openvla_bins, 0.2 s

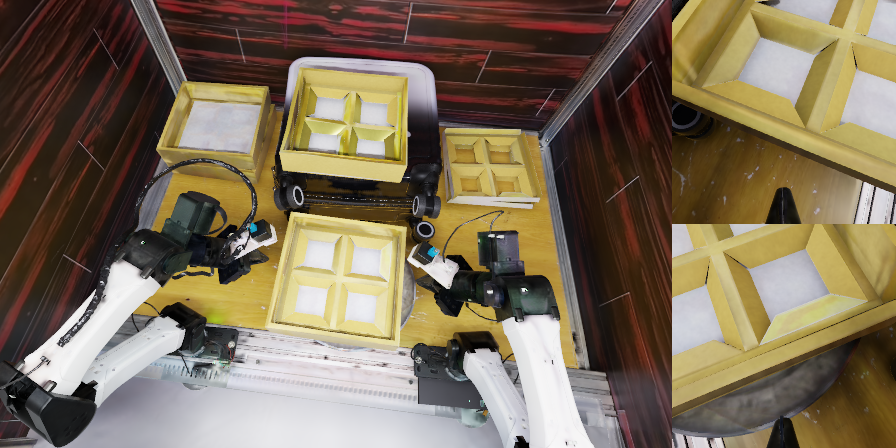R 179 121 769, -58 6 81, 52 -74 42, 0. L -154 73 783, 67 17 72, 26 86 -45, 0. Camera 914, 1 -46 -89

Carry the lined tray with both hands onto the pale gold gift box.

124 131 136 128 128 130 0 133 130 133 127 128 128 0
